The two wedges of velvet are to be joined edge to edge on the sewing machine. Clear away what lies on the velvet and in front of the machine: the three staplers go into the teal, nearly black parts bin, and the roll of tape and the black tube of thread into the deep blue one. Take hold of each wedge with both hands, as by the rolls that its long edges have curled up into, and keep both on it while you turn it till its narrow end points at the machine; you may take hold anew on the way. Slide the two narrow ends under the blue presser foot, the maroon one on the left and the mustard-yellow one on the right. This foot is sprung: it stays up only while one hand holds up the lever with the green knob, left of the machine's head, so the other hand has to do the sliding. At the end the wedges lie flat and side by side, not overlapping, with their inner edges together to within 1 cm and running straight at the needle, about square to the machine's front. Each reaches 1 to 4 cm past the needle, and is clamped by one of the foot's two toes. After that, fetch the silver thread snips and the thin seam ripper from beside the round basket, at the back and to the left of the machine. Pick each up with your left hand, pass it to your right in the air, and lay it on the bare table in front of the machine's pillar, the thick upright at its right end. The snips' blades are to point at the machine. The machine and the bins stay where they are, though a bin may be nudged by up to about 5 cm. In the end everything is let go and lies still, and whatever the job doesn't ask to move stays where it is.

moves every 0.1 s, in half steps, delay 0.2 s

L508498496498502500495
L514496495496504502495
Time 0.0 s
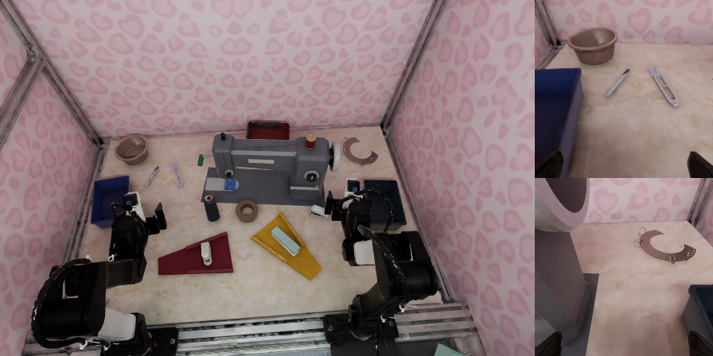C556 R561729386503533594600498498092 L401727372486536592599500515092

L541490482488512503488
L566478473484520507491
L576476468479524509495
L576482466473524511493
L572492466467522512493
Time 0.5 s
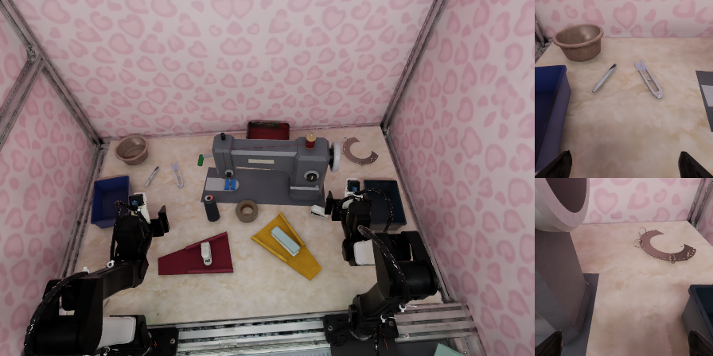C556 R561729386503533594600498498092 L410724369495540592600501505079

L570496462467522514500
L572496460467522514494
L572498460465522514494
L568494464467520514500
L568494470469520514494
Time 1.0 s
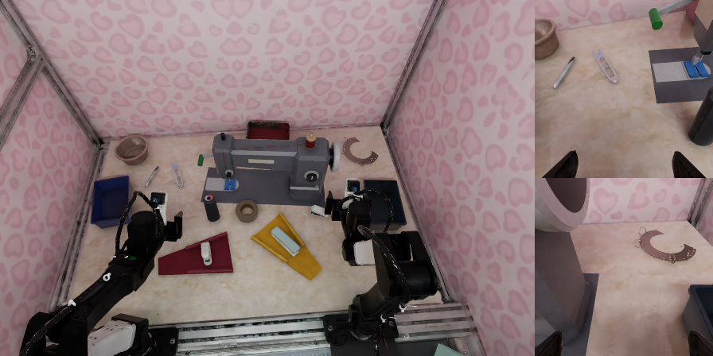C556 R561729386503533594600498498092 L426721363508555583599507486067

L570494470469520514494
L567498476471518512500
L571502480471518512494
L573506482471518512494
L571502486471518510500
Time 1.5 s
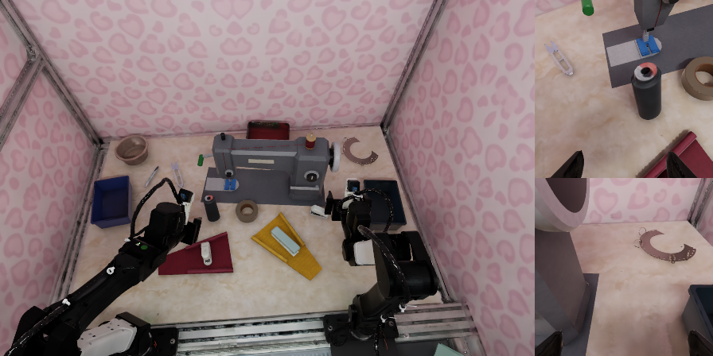C556 R561729386503533594600498498092 L442719359516568571594510468059

L575502492471520510493
L576504498471520510493
L572508498474520509500
L570516502472522508495
L570522508471526510500
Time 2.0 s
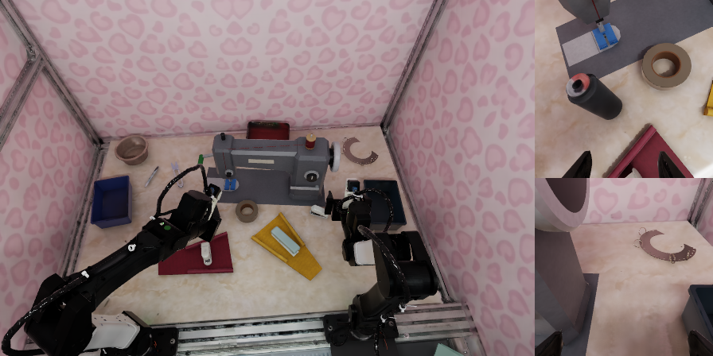C556 R561729386503533594600498498092 L459720359520580556588511454049

L573528520469528510495
L571532522471530510500
L548524509478524507500
L538522504480522507500
L534518504482520507500
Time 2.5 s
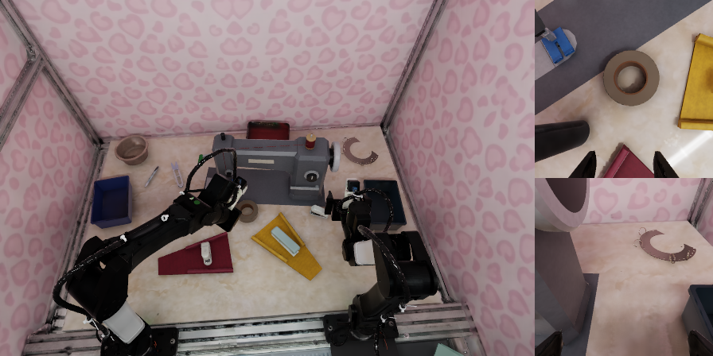C556 R561729386503533594600498498092 L471726365521589540580507441042

L537516512482520505500
L534520510484518505500
L526518501484516505500
L520514499486514505500
L518510499488512503500
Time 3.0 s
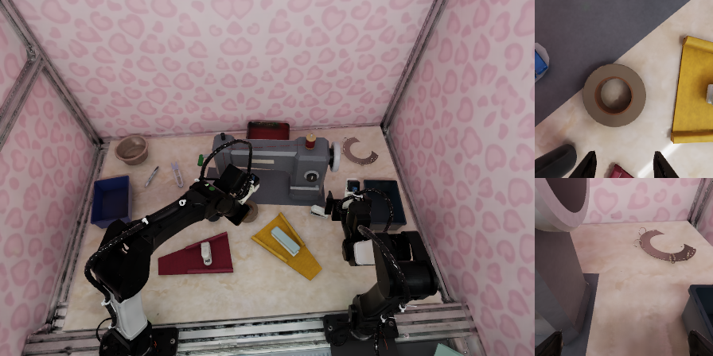C556 R561729386503533594600498498092 L477729369522593530575504434042

L514508497490512503500
L514508497490510503500
L514510499490510503500
L514508501490510501500
L510508497492508502500
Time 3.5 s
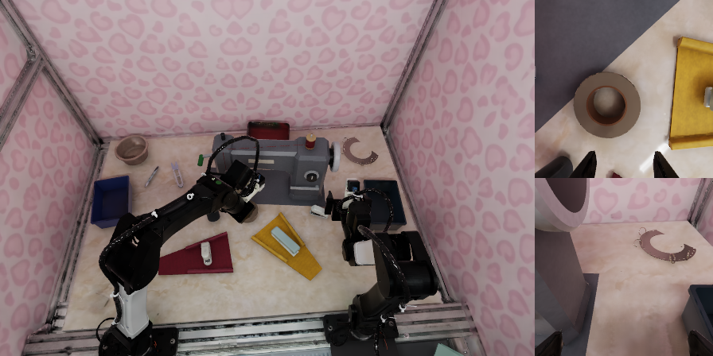C556 R561729386503533594600498498092 L480731370521594526572503430042

L506504492492506502500
L504502492494504502500
L504502494496504500500
L504502494
L504504494
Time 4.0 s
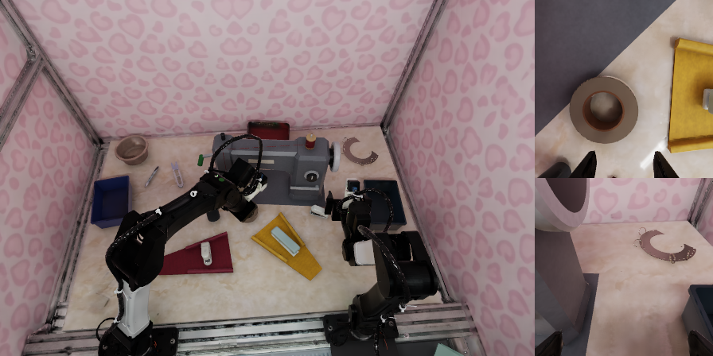C556 R561729386503533594600498498092 L480731371521595524570502429042

L502504494
L502502496
hold
hold
hold
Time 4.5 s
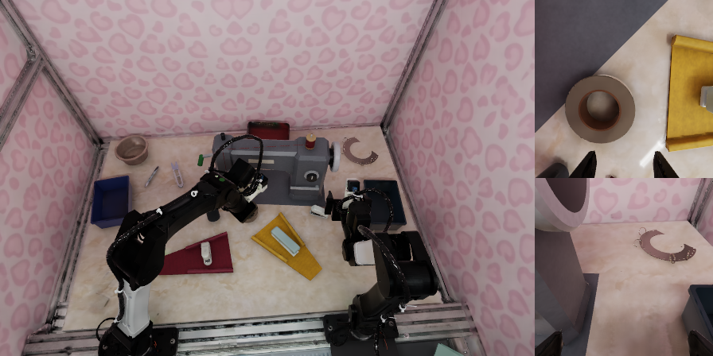C556 R561729386503533594600498498092 L481732370522595522569501428042

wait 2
L504506504
L508512506
L513528513
L517540517
L521546521
L521542523
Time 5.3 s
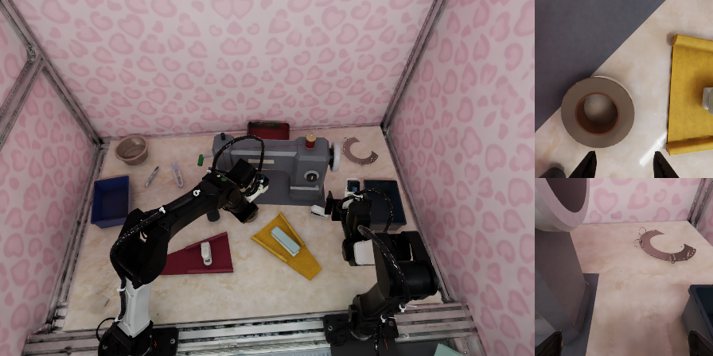C556 R561729386503533594600498498092 L482736370521596520569500428042

L519534523506498496500
L517520521506498496500
L515516517506498496500
L511516515504498496500
L511516513
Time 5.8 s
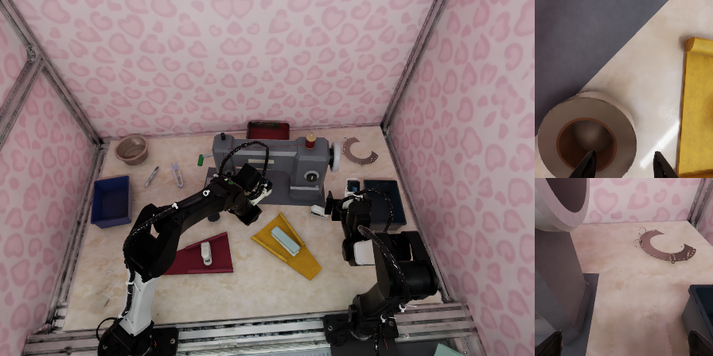C556 R561729386503533594600498498092 L484743373521596520568500427042

L509518513
L507516510
L507514510
L508514508
L508510508
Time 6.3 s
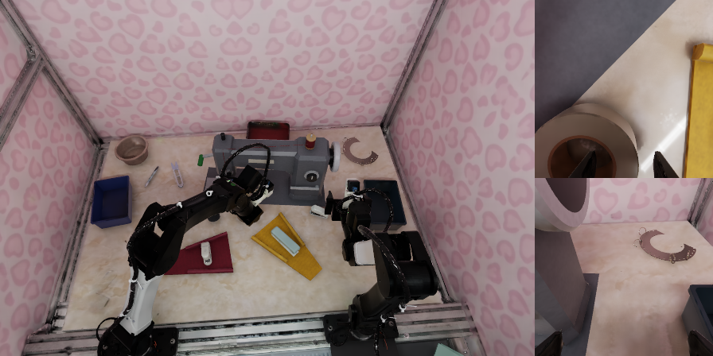C556 R561729386503533594600498498092 L485746374521596520568500427042

L506508506
L504504504
L504502504
L504502504
L504502504
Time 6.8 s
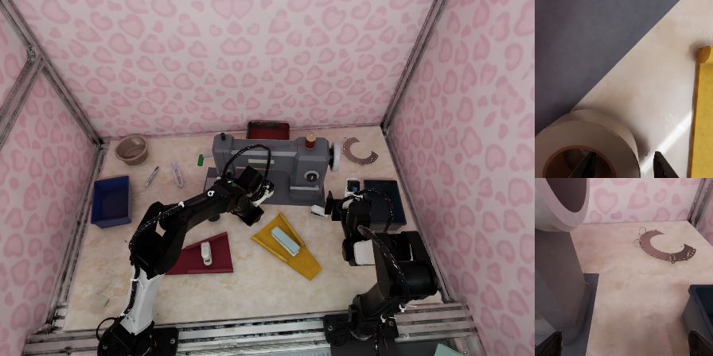C556 R561729386503533594600498498092 L485747374522595521568500427042

hold
hold
hold
L498504498
L498504498
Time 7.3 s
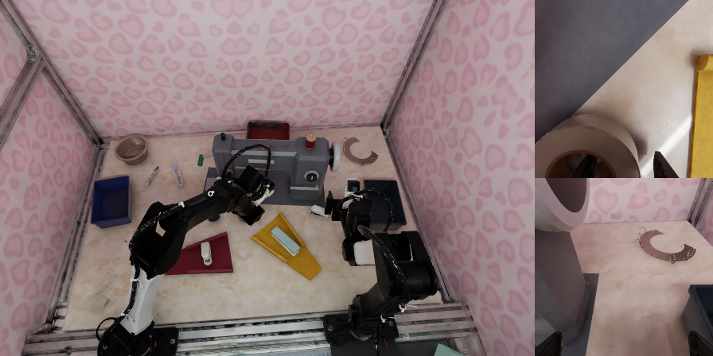C556 R561729386503533594600498498092 L486747375523595522569500428042

L496504496
L496504496
L496504496
L498502498
hold
hold
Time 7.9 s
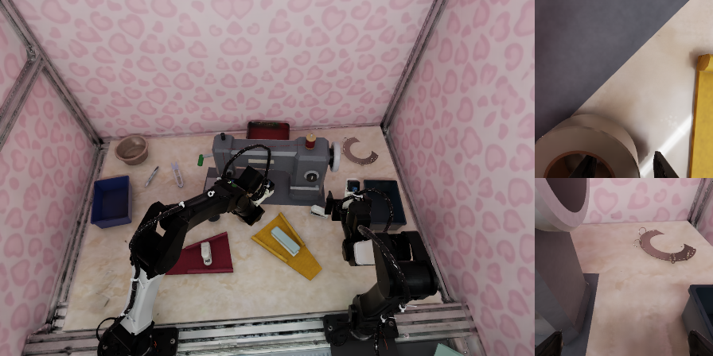C556 R561729386503533594600498498092 L486748375522595522569500428042

hold
L498500500500500502460
L498500500500500502460
L498500498500500502479
L500500500500500500479
L500500500500500500479
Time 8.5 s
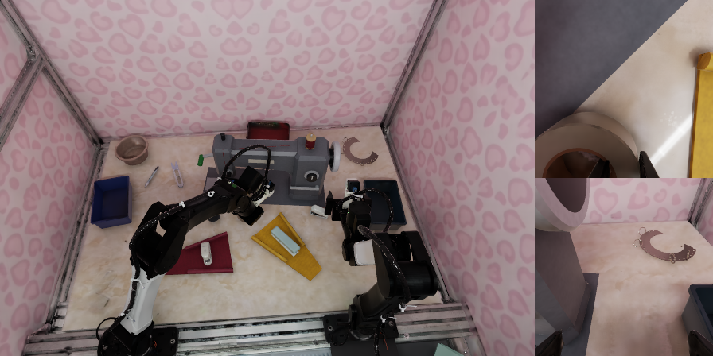C556 R561729386503533594600498498092 L486748375522595522569500428022

L500496502
L502492502502500498490
L504476504506500496490
L508460504508500494490
L508436498510494493490
L508410492513490491490
L500372472513474489490
L492342460513460489490
L475342453511448491490
L461358452506442492490
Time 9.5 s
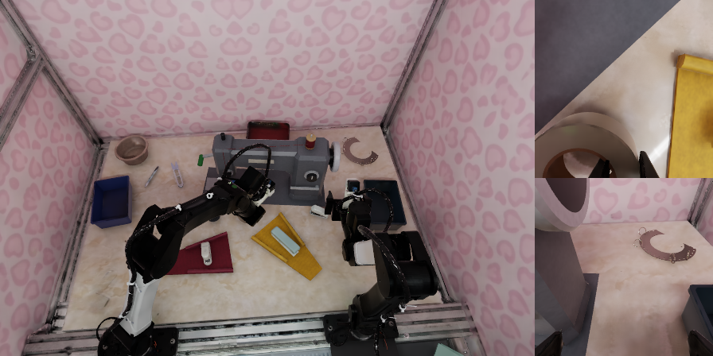C556 R561729386503533594600498498092 L487738370522594525575500433022

L430386456502438496490
L406404461500436498490
L393422470500440500490
L391434476500446500490
L390444488502452498490
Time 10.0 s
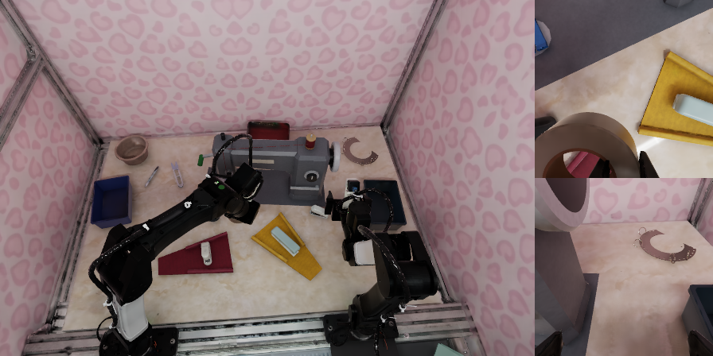C556 R561729386503533594600498498092 L479718361515594532592499460022

L386456496502454500490
L388462498504458500490
L392464500504460498490
L392468504506460498490
L391472508506462498490
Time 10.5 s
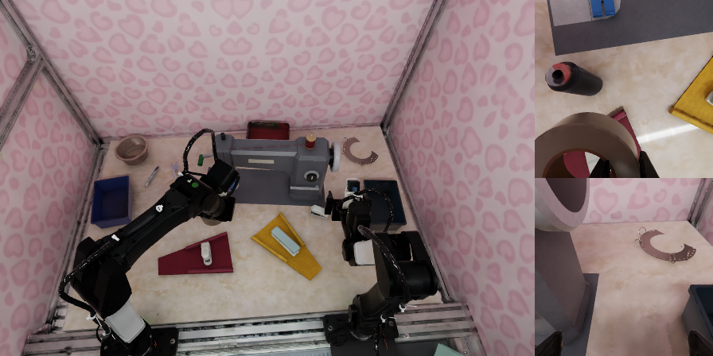C556 R561729386503533594600498498092 L460713360506595532599499486022

L393474510506462500490
L395478514506464500490
L397482516506464500490
L403484515506466500490
L403486519506466500490
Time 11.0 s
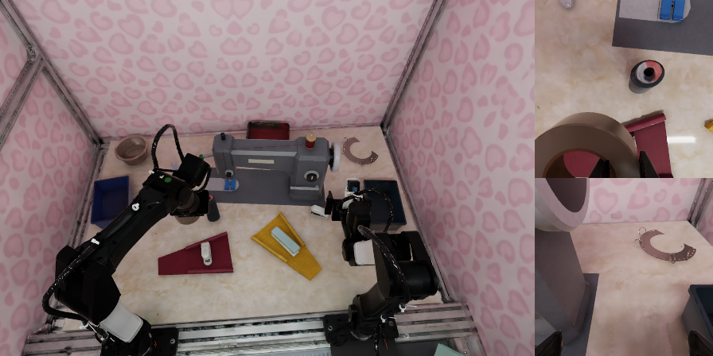C556 R561729386503533594600498498092 L442713363498595531599499510022

L405486521508466500490
L407488523508468500490
L409492525506466502490
L408494531506466502490
L412498533506468502490
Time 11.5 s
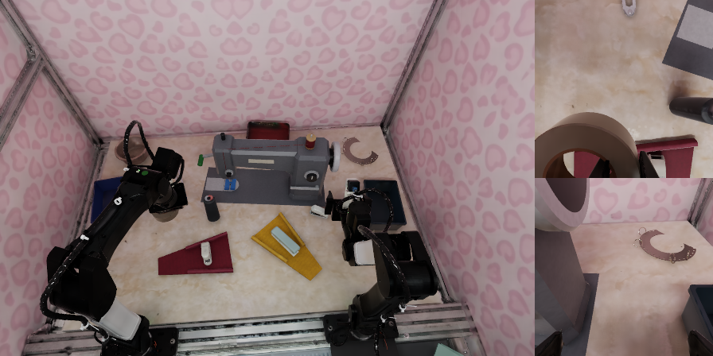C556 R561729386503533594600498498092 L425713366492595529595499531022

L408496539506466502490
L408490543510466503490
L409488545510468503490
L408490543510466505490
L406490543508466504490
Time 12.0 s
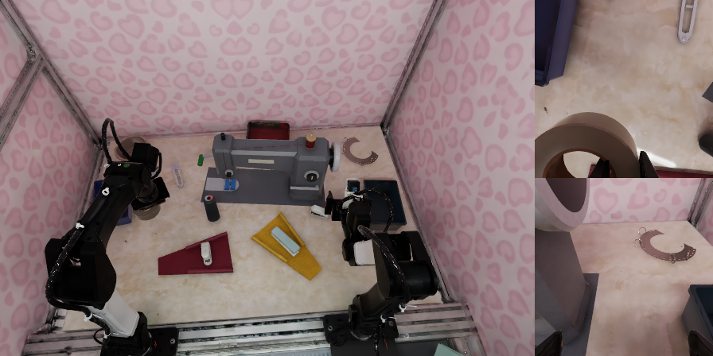C556 R561729386503533594600498498092 L408717371486596524587499550022

L404492543508464504490
L402492541508464504490
L400496535506464504490
L406498531506464504490
L408502529504464504490
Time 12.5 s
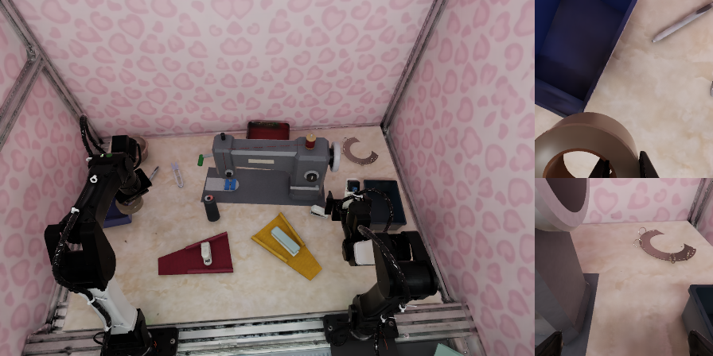C556 R561729386503533594600498498092 L392720379482596521574499567022

L417504524504466504490
L423504520504468506490
L433502514504472506490
L445496511504478506490
L453494510504480506490
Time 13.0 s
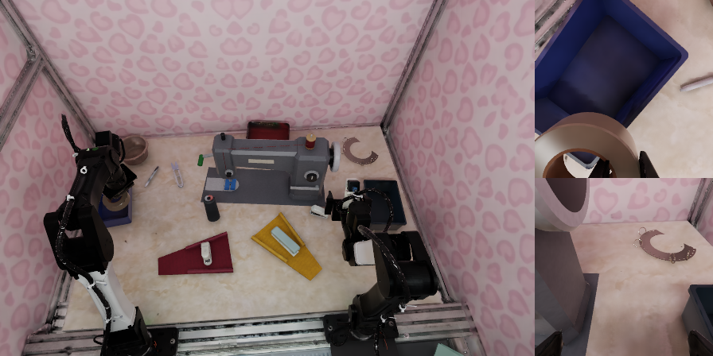C556 R561729386503533594600498498092 L379725384478596517560500580022

L458494508504482506490
L460494506504484506490
L462494504504484504490
L462492504504486506490
L464492504504486506490
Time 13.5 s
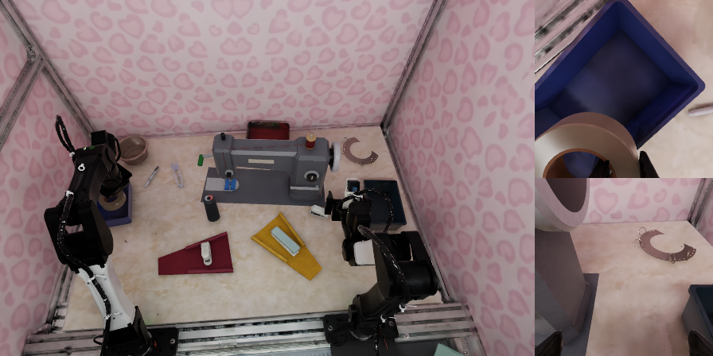C556 R561729386503533594600498498092 L375728385477596515553500585022

L464492504504486506490
L466490504504488506490
L470488504504490506490
L474484503504492506490
L476482503504494506490
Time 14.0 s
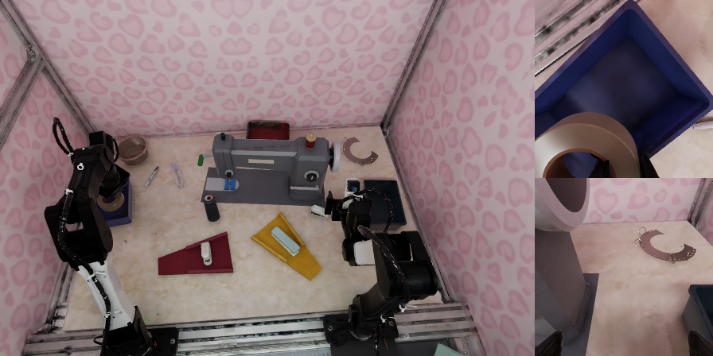C556 R561729386503533594600498498092 L372729386476596514549500587022

L476482501504494506490
L476482501504496506490
L480486499502496506490
L486490497
L494492500
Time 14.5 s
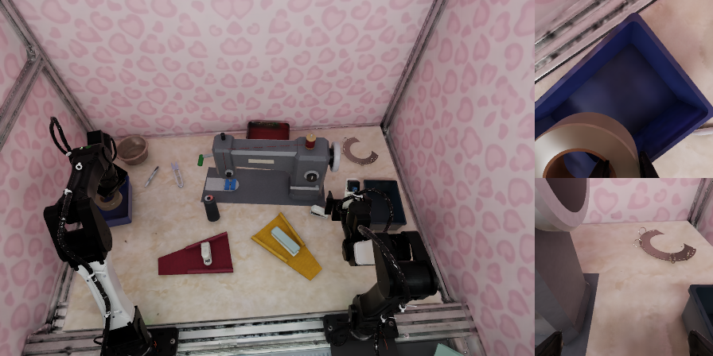C556 R561729386503533594600498498092 L370728386474596514547500588022

L500496500
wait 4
L502502500
L500508502
L500520504
L498534504
L498556504
L498574502
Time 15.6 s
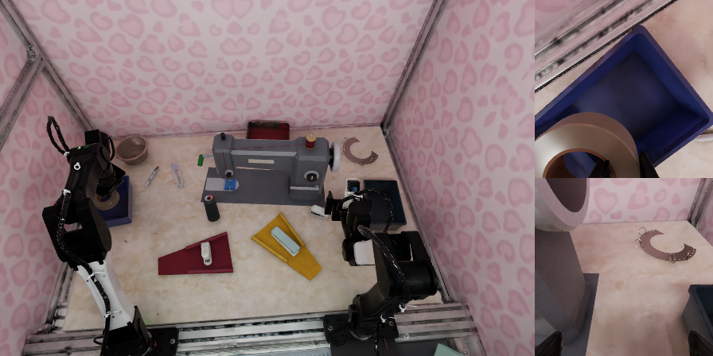C556 R561729386503533594600498498092 L369728387472595515546500589022

L498564502
L496560504
L498552504
L498550502
L498548498
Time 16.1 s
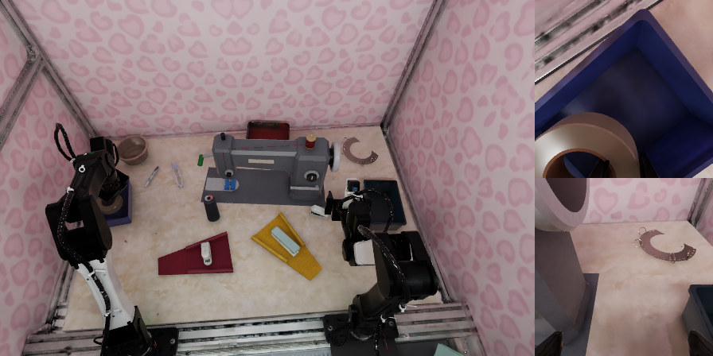C556 R561729386503533594600498498092 L369736387473595515546500589022

L498544498
L500540496
L500540496
L500542492
L500538492
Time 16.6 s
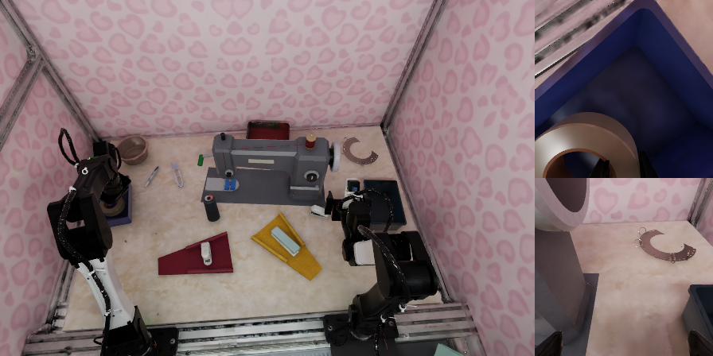C556 R561729386503533594600498498092 L369741387472595515546499589022

L500536492
L500534494
L500530494
L500528492
L500526492
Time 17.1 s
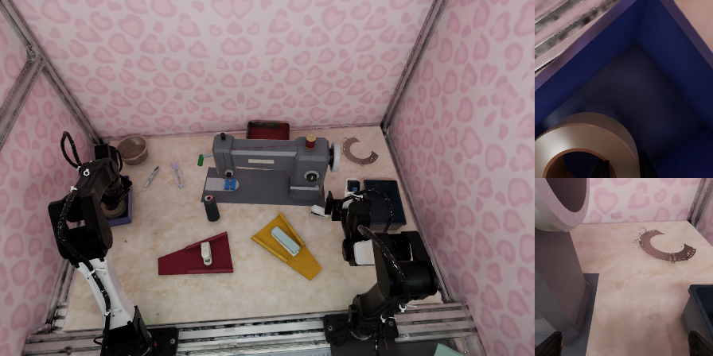C556 R561729386503533594600498498092 L369743387472595516546499589022

L501526490
L501526490496500498514
L501526490496500498511
L503524490496500498510
L506520494
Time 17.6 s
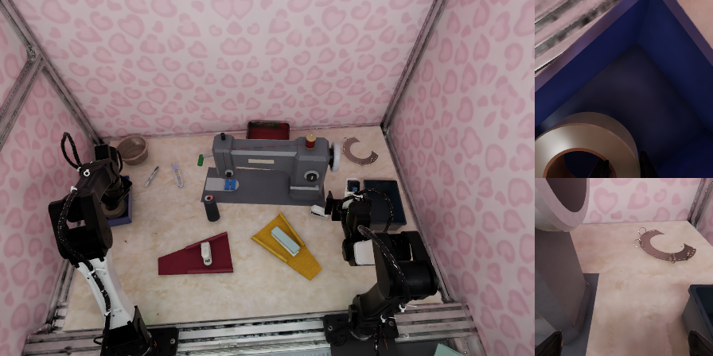C556 R561729386503533594600498498092 L368744387471595516546499589032

L510518495496502496500
L510514495496502496500
L510510495
L508506494
L506504494
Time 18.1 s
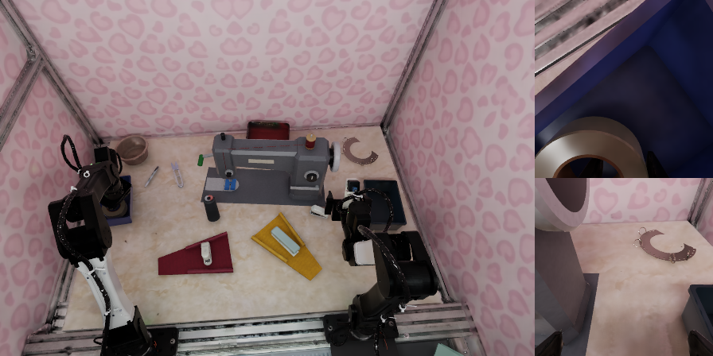C556 R561729386503533594600498498092 L367746387471595516545499589032

L504504496
L504502498
hold
hold
hold
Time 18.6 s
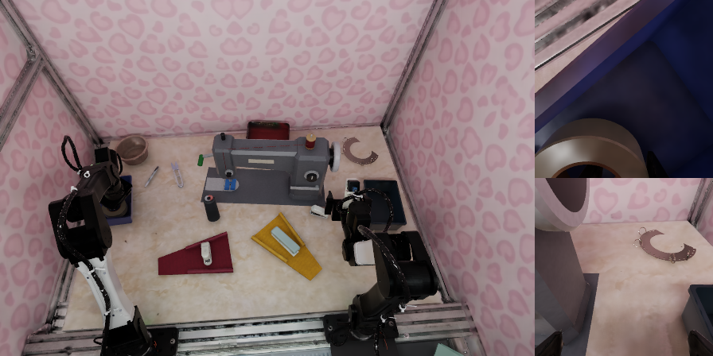C556 R561729386503533594600498498092 L368746387473595516546499589032

hold
L500494500
L500490500
L498474502
L496456506
L500420506
L502390506506502502500
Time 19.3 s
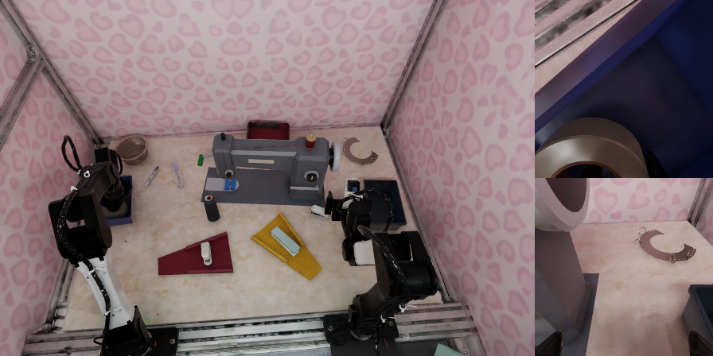C556 R561729386503533594600498498092 L368746386474596513546501589032

L520374495512512505507
L539364484516522507507
L561374481524534509508
L571396484528542509505
L577426488529548512506
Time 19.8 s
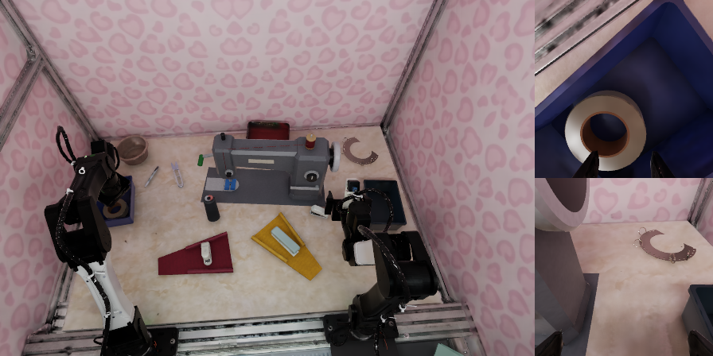C556 R561729386503533594600498498092 L374732382475596514552501585041

L574442498531552512500
L576442506537554512506
L575436512541554512505
L577430516544554510507
L577428518546554510505
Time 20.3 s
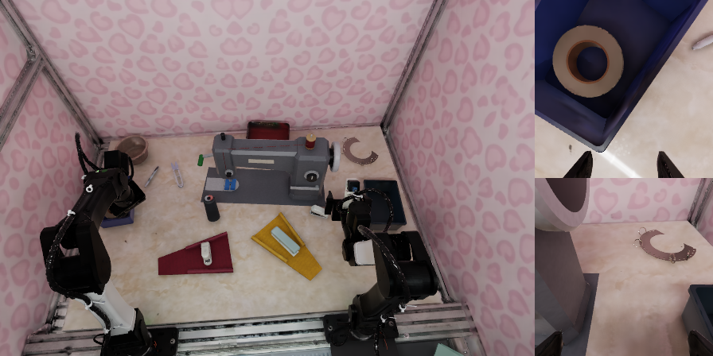C556 R561729386503533594600498498092 L391729372481595526576498565050

L579432516544554510506
L581434512544554510500
L583434512544554508506
L585432513544554506505
L585432513544554506506
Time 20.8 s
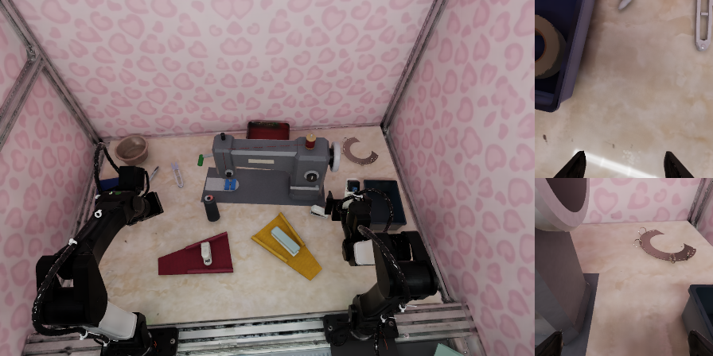C556 R561729386503533594600498498092 L407726367490590542594494535060

L588432511544554506500
L589436513544554504500
L591438515544552504500
L593444525542550502500
L590448531542546502500
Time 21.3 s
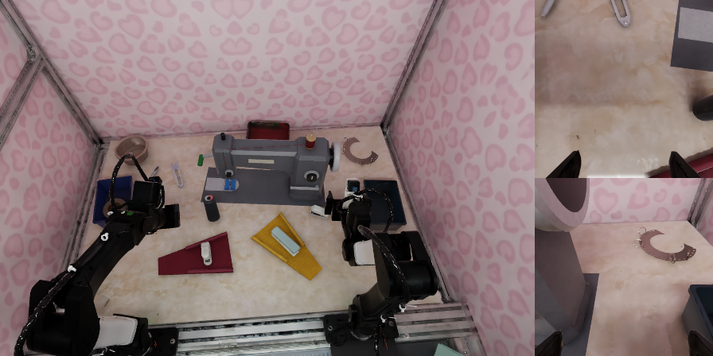C556 R561729386503533594600498498092 L424725362505585553600494501065

L566446534538532500500
L556450537536526498505
L550452539534522496505
L550456537532522496500
L548460535528520496500
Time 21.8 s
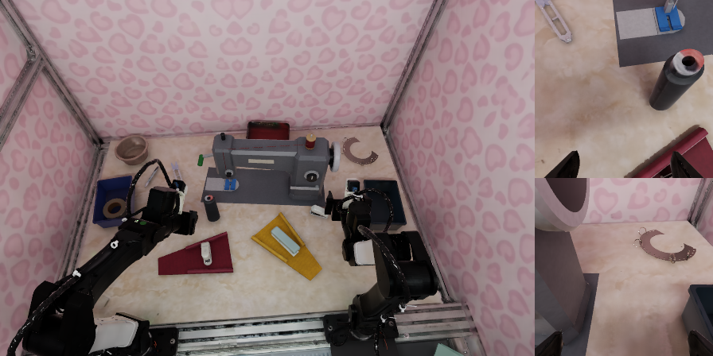C556 R561729386503533594600498498092 L436725363515580558598497478070

L542460532526516495500
L536458532526514495500
L534456530526512495500
L530458530526512495500
L530458530524512495500
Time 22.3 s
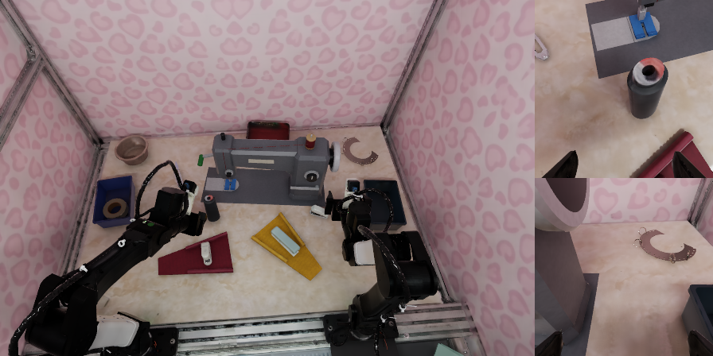C556 R561729386503533594600498498092 L442726364520578559595499469070

L530460530524510493500
L527458527522508493500
L523454527522506493500
L517454527522504493500
L515454527520504493500
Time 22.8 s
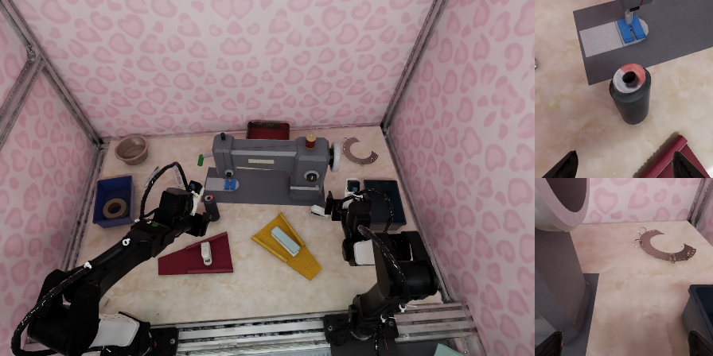C556 R561729386503533594600498498092 L445726365523577560593500464070

L515454525520504493500
L513454525520504493500
L513456523518502493500
L509462519516502495500
L507468514512500495500
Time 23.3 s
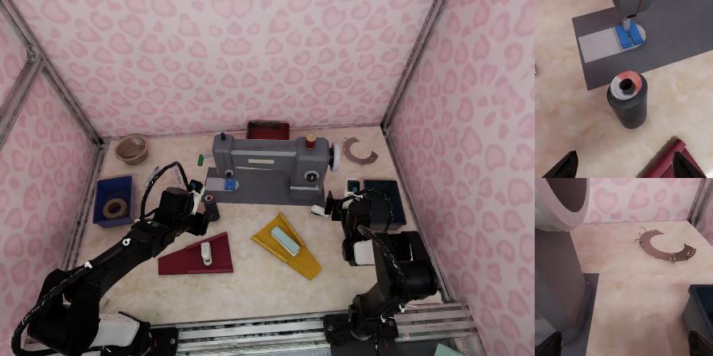C556 R561729386503533594600498498092 L446725366524575562593500463070

L503474510510500497500
L502482506
L502490502
hold
hold
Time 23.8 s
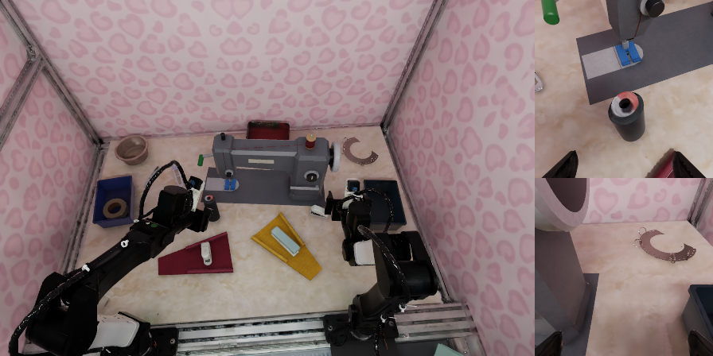C556 R561729386503533594600498498092 L447721368526570566593501463070

hold
hold
hold
hold
hold
hold
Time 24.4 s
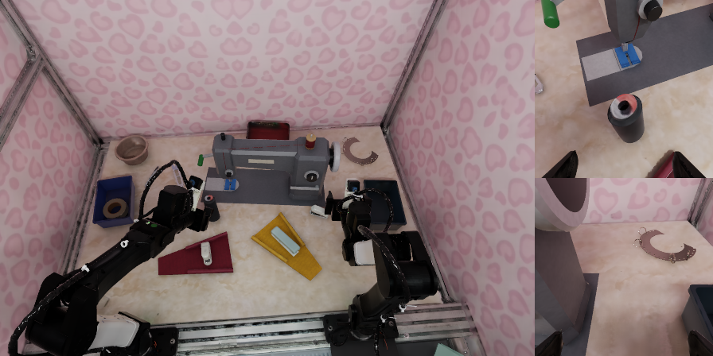C556 R561729386503533594600498498092 L447721368526570567593501463070

L500508504
L502514508
L507528518
L512540529
L516550535
L516546537
L514534537
L510522531
L509520526
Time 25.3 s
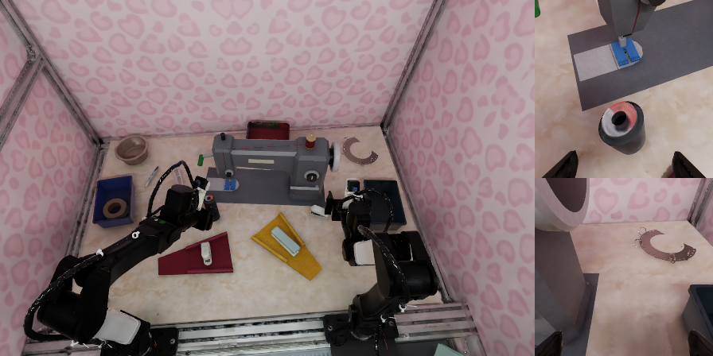C556 R561729386503533594600498498092 L449728373526571565592501462070

L507520522
L507524520
L505526518
L505524516
L505522514
